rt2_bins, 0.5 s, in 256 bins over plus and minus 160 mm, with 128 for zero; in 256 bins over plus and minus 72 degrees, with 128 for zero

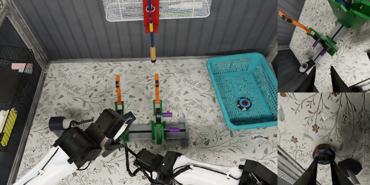R 147 -33 34, 4 7 -100, 89 -46 0, 31. L 266 150 212, 52 1 -85, -69 -58 -43, 33. Camera -16 -7 924, 53 7 -85, 2 -100 -7

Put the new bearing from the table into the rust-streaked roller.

0 133 133 142 129 127 127 173 128 128 128 128 128 128 161
